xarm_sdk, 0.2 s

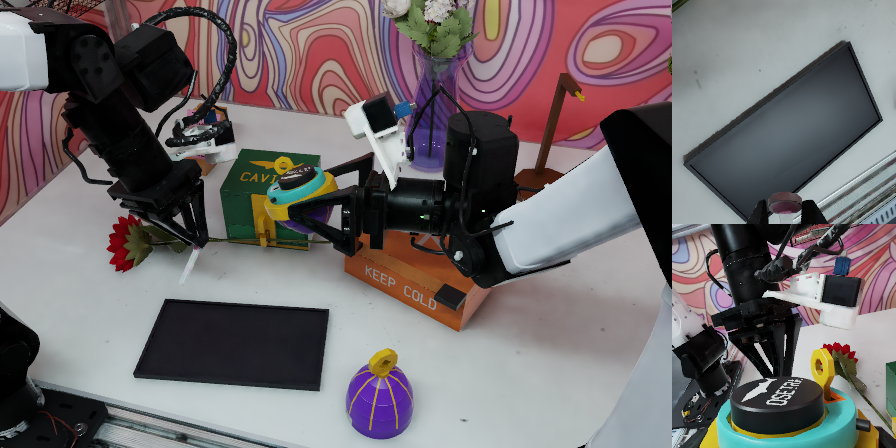R 227 25 196, -6 100 -5, 97 5 -24, 80. L 196 159 137, 6 -37 -93, -36 -87 33, 15. Camera -243 -130 566, 74 20 -64, 26 -97 0
right.set_servo_cartesian([227.5, 24.7, 195.8, -100.9, -75.6, 14.1])
right.set_gripper_position(744)
left.set_servo_cartesian([195.9, 159.3, 136.6, 160.5, -10.9, -18.7])
left.set_gripper_position(143)

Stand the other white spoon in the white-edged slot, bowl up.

right.set_servo_cartesian([224.8, 24.0, 189.8, -101.8, -74.1, 15.7])
right.set_gripper_position(366)
left.set_servo_cartesian([216.9, 148.9, 171.1, 153.9, -26.5, -19.6])
left.set_gripper_position(0)
